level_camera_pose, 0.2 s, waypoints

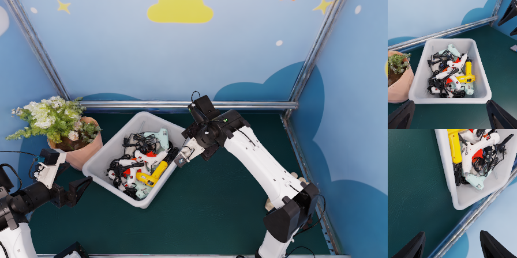R 12 622 468, -29 87 40, -67 -49 56, 70. L -327 571 323, 45 43 79, 87 -1 -49, 91. Camera 895, 1 76 65, 100 -1 0
R503655367471587540433451556070 L418643331545543579587499451091

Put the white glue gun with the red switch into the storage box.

R503656367471587539433452557070 L418643331545542579587499451092
